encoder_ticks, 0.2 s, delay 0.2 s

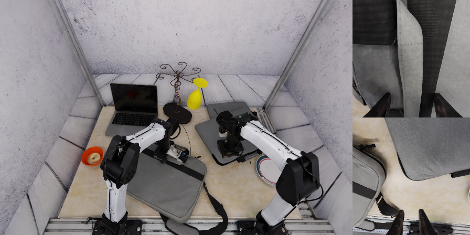R joints 25 98 86 -79 0 18, 279 -175 153, 0 1 -100, 13 -99 -1, 18. L joints -30 114 87 -63 2 85, 319 116 62, -3 -2 -100, -91 42 1, 55. Camera -128 63 876, 66 0 -75, 0 -100 1
2334,3158,3026,1152,2045,2247,18,1704,3350,3036,1329,2071,3012,55

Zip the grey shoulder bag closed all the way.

2334,3158,3026,1152,2045,2247,17,1689,3348,3028,1349,2083,3009,16
